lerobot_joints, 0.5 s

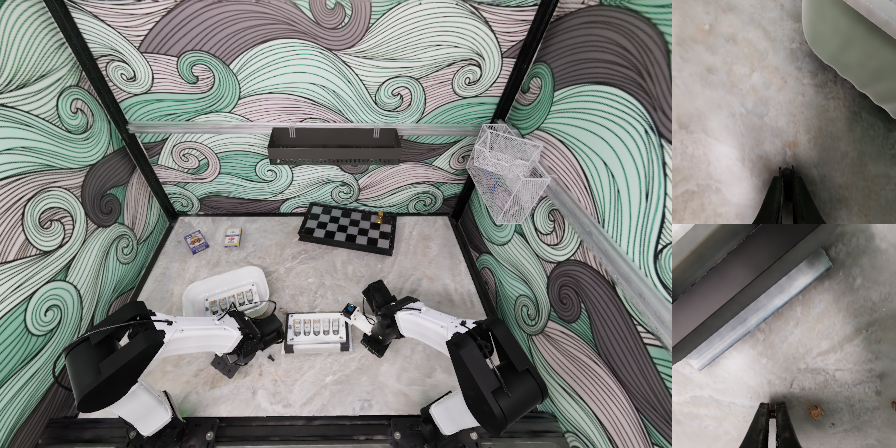R joints 26 85 38 -32 -7 -27, 218 -173 18, 12 19 -97, 81 -58 -1, 6. L joints -47 94 40 -49 -30 -115, 184 224 15, 24 47 -85, 89 -45 0, 8. Camera -123 -65 854, 69 -1 -72, 0 -100 1
{"right_j1.pos": 26.4, "right_j2.pos": 84.8, "right_j3.pos": 37.8, "right_j4.pos": -32.2, "right_j5.pos": -6.7, "right_j6.pos": -27.0, "right_grip.pos": 6, "left_j1.pos": -47.3, "left_j2.pos": 94.0, "left_j3.pos": 40.0, "left_j4.pos": -48.8, "left_j5.pos": -29.6, "left_j6.pos": -114.5, "left_grip.pos": 9}

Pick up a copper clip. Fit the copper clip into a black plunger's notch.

{"right_j1.pos": 26.4, "right_j2.pos": 84.8, "right_j3.pos": 37.8, "right_j4.pos": -32.2, "right_j5.pos": -6.7, "right_j6.pos": -27.0, "right_grip.pos": 0, "left_j1.pos": -47.3, "left_j2.pos": 93.9, "left_j3.pos": 40.3, "left_j4.pos": -49.4, "left_j5.pos": -29.3, "left_j6.pos": -114.4, "left_grip.pos": 0}
